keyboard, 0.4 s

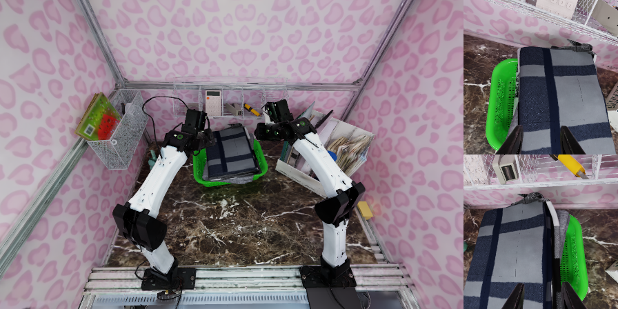R 116 566 601, -32 68 66, 95 27 18, 35. L -109 565 564, 12 68 73, 95 -29 11, 36. Camera 882, 0 76 65, 100 1 0

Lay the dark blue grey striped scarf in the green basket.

R> d17 r8 s88 L> d15 r11 s88
